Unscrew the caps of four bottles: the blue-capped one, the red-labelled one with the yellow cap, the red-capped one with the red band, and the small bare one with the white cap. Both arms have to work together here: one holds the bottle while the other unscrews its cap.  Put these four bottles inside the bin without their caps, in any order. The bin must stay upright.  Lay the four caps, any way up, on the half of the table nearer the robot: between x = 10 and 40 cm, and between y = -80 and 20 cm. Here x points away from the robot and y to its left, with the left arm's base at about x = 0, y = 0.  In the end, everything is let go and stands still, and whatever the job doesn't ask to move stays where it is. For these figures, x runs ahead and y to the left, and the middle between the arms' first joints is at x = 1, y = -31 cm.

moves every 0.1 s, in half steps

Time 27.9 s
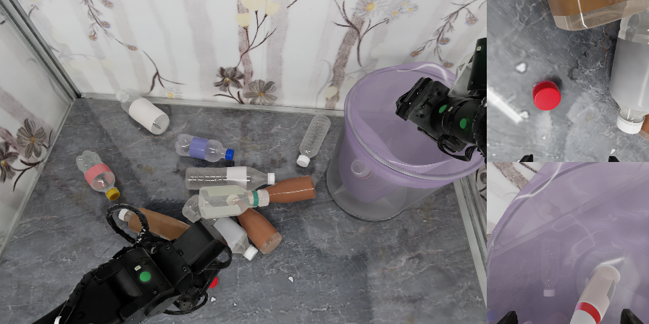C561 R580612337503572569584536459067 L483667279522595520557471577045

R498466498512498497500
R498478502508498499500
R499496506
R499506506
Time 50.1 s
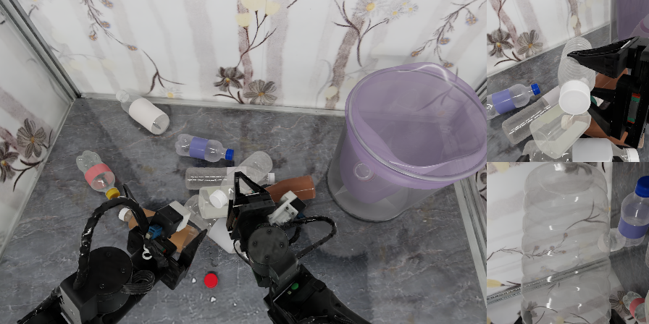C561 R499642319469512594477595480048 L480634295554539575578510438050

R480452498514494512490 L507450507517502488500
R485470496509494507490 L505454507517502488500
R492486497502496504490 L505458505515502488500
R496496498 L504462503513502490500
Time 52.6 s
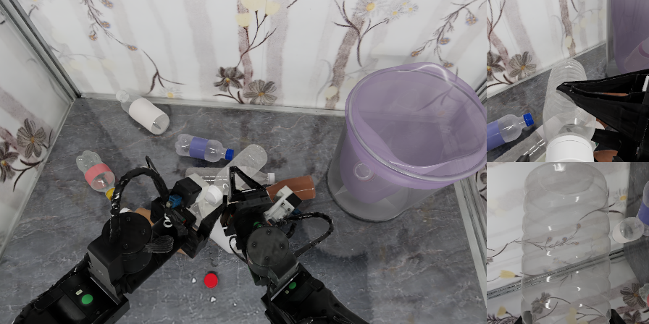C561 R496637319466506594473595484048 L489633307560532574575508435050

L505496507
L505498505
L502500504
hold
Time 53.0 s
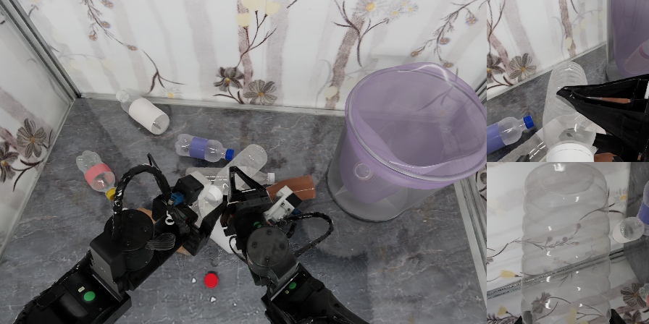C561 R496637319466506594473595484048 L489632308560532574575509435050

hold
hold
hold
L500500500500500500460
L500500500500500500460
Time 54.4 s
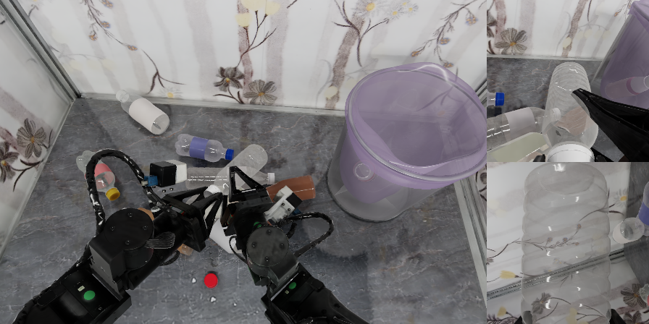C561 R496637319467506594473595484048 L489632308560531574577454457030

L502500498396452371490
L504500498396452369490
L504500498396450369490
L504500498396450369490
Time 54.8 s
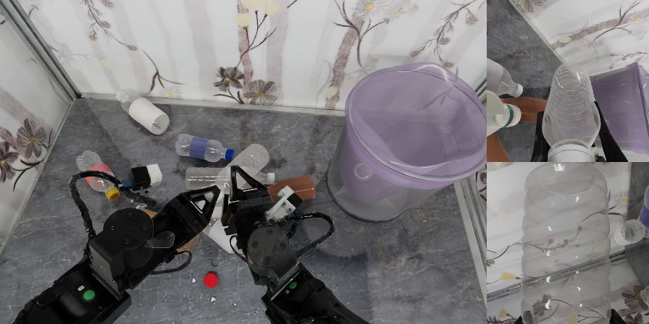C561 R497637319468506595473595484048 L489633308560531574537408508030

R496502497 L503500496396450367490
R491502495 L497496488424464404490
R487502493502494500490 L490494481452478439490
R487502493502494500490 L487494479474488469490
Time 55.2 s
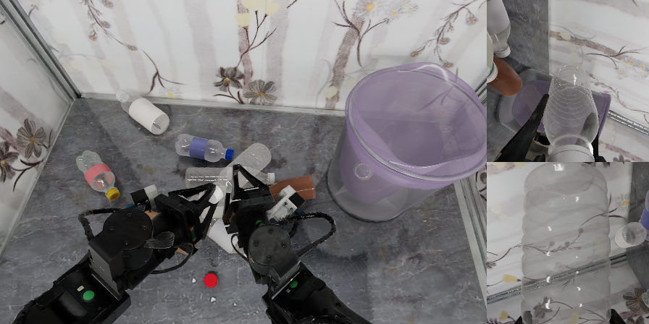C561 R498637319468506595472595485048 L489632308560531574492410544030

R489504493 L485492476486494482490
R494508497 L485496472493496491490
R498514498 L485498472495498495490
R504516502495502495490 L485498472
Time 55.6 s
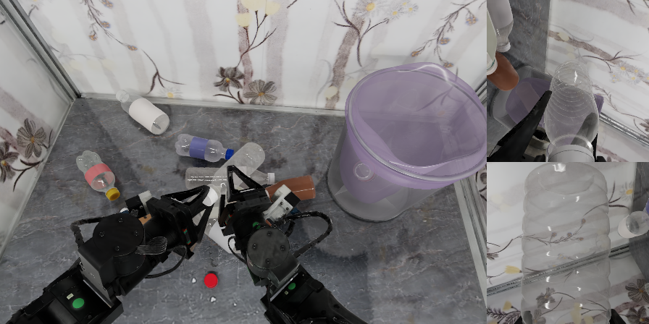C561 R495635318465504593471595485048 L486631306559531575487412547030

R509516505495504495490 L485498472
R513516507495506495490 L487496471
R513516507495506495490 L489498473
R511514505497506494490 L493500479
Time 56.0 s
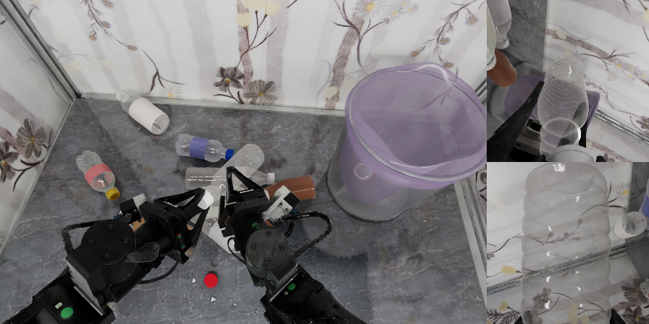C561 R495637318464506593473595484048 L485628304560529575485412545030

R511508505 L496510482
R509500505 L498520486494502501490
R509500505 L498520486494502501490
R508500503 L498520486494502501490
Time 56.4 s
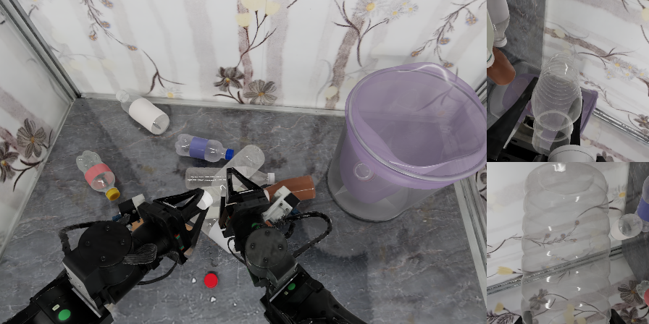C561 R495637318465507593475595484048 L485629303560529575485412546030

R506500503 L499518488
L497512490
L497508494
L500506496
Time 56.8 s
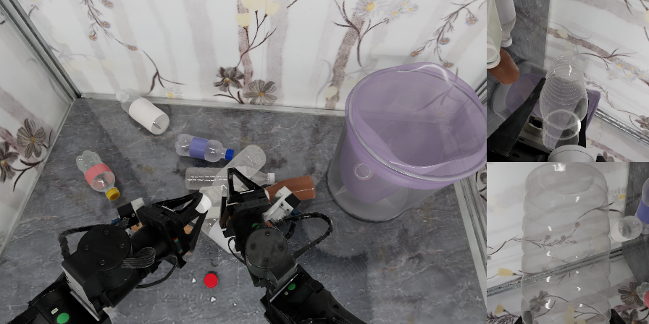C561 R496637318466507594474595484048 L484630302560529574485413547030

L500506498
L500506500
L500506500
L500506500
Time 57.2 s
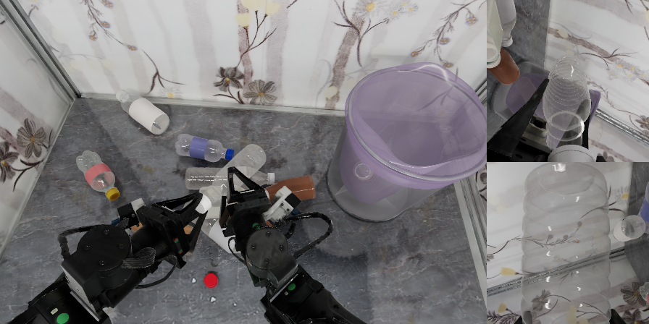C561 R496637318466505594474595485048 L484630302560529574485413547030

L500504500
R498504500
R498504500
hold
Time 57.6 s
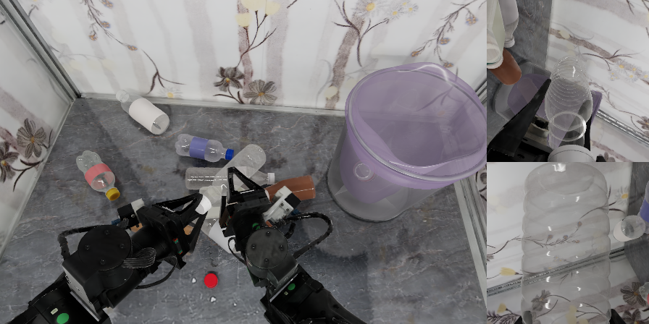C561 R496637318466505594474595485048 L484630302560530574485413547030

hold
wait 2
R512540503478490470490
R525578505458480438490
R554544500449468407490
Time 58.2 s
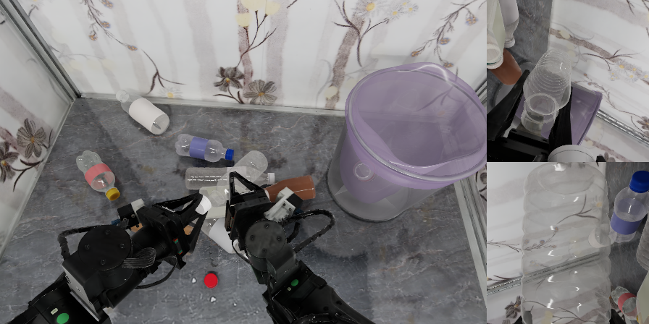C561 R498647320465523591491596472048 L484630302560530574485413547030

R577476489449456393490
R591382489467446395490 L480570466477508529490
R600340490479440396490 L457638431455514558490
R615348500495440394490 L440666406444520571490
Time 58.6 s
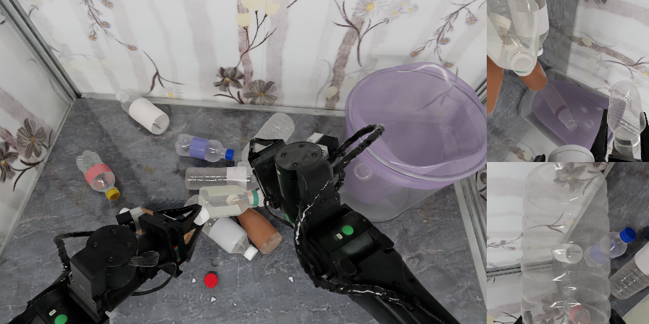C561 R512622327466546582538587468048 L481640298557546568498418557030

R624372505503440391490 L431664395444520573490
R627420501509440390490 L431654393446522571490
R624452495513438392490 L429650394446522571490
R627478469513432392490 L445640412453522562490
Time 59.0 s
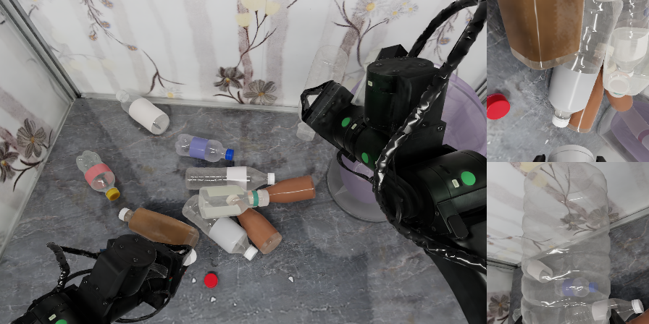C561 R535600333473551582580559490048 L474659284544576547528438574030

R628472455517426393490 L459634430458520555490
R643482463514432396490 L467634442463516547490
R656494477512440398490 L468632447469512540490
R651540500499448403490 L460610454476508533490
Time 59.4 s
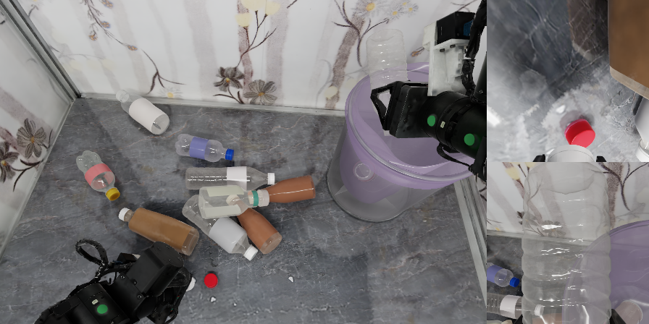C561 R563595332481556581598512515048 L470679275529592527546462580030

R639586516485456409490 L461586462483504526490
R610624523470460417490 L472546481492500515490
R593638523463464426490 L481524492497500510490
R579632517462468432490 L486514498499500508490
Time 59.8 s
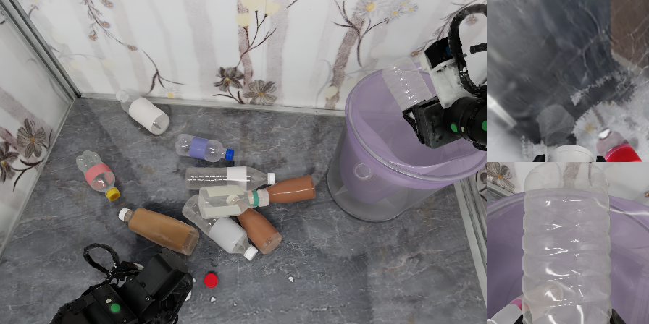C561 R582615338493572569592477532048 L468686272524594522549468581030

R572622510460472438490 L483512496499500508490
R563612501461476442490 L483514494497500510490
R558608495459478444490 L481514494497498510490
R553610486456480449490 L483514494497498508490
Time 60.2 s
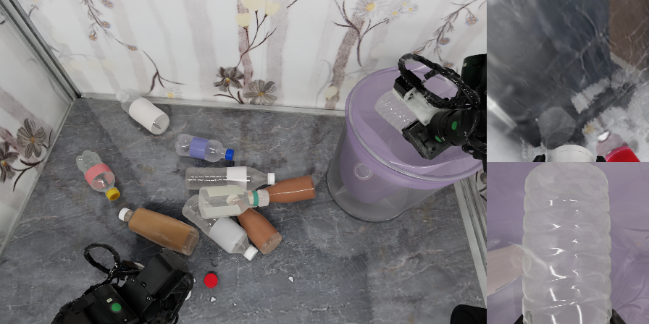C561 R592635341508583554578460549048 L468686272523595523549468581030

R548614482452480451490 L485510494497500506490
R536608500459482459490 L489506493497500506490
R528602517468484466490 L493504495
R514594512473488477490 L495502495
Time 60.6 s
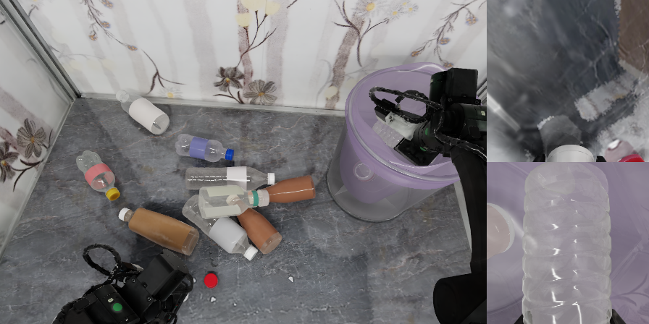C561 R599655344521590539565457563048 L466688272521595521550471581030

R500592502476490485490
R495570489479492492490
R493556479481496496490
R493536479486498500490 L502496502
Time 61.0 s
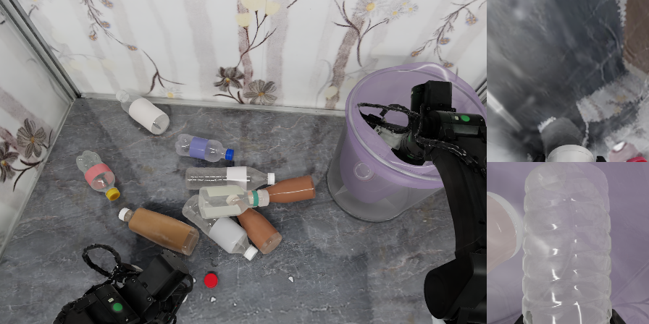C561 R599666344524592532561460568048 L466688271520596521550472582030

R494524481488498499490 L502496504
R492510485492498501520 L504496503502500498517
R492506487492498501520 L504496503502500498517
R492508485492500501519 L504496503502500498515
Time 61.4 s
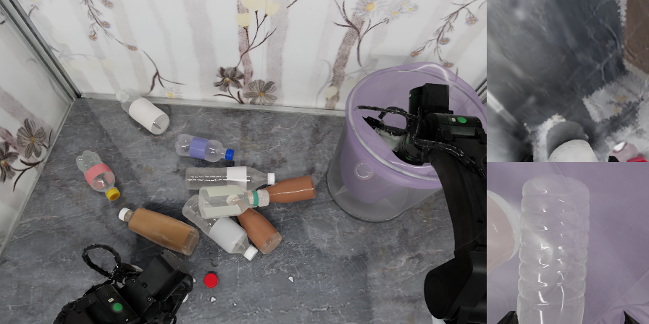C561 R599667344524592532561460569067 L466688271520596521550472582045

R492508483492500501500 L502496504
R492506483492500501500 L502496504
R492508485492500501500 L502496504
R476478487502514516500 L483478478491502507500
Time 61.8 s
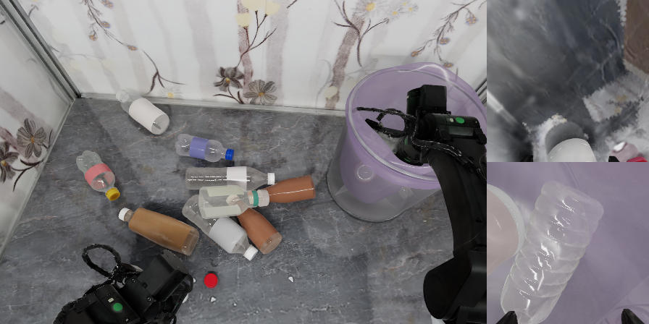C561 R598668342524593529561462570068 L466688271519596520551472582045

R461450493513528529500 L462458452478504519500
R448402490530546545500 L480412482487506508500
R441356491545556555500 L502380518496508497500
R445310498559564559500 L506384566499500490510
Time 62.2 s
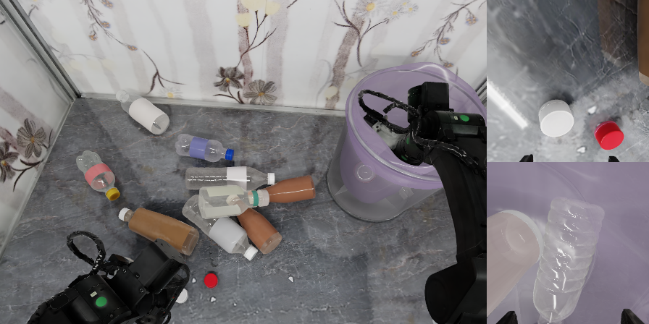C561 R592661340515593532580469552068 L466672274520596521552472581047

R453282510568568562500 L496402599497492490510
R457288507568570562500 L482438617489486495512
R458304501564570563500 L478462623486488498508
R450316486557558556500 L480474623486488498511
